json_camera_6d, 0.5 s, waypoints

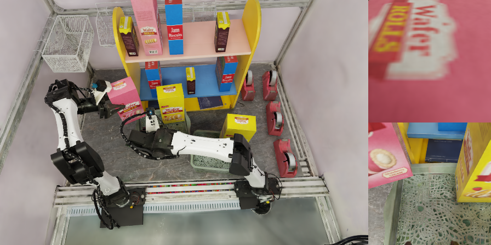R -130 26 867, -18 -35 92, 98 -14 14, 32. L -264 -88 838, 83 -20 52, 45 80 -41, 61. Camera 992, -2 -47 -88
{"right": {"position": [-0.130, 0.026, 0.867], "rotation": [-0.079, -0.926, -0.368, 0.980, -0.140, 0.141], "gripper": 0.032}, "left": {"position": [-0.264, -0.088, 0.838], "rotation": [0.335, -0.571, -0.749, 0.446, 0.797, -0.408], "gripper": 0.061}}

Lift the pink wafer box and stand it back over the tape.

{"right": {"position": [-0.088, 0.053, 0.820], "rotation": [-0.036, -0.885, -0.464, 0.981, -0.120, 0.154], "gripper": 0.031}, "left": {"position": [-0.218, -0.079, 0.844], "rotation": [0.337, -0.508, -0.793, 0.276, 0.858, -0.433], "gripper": 0.049}}
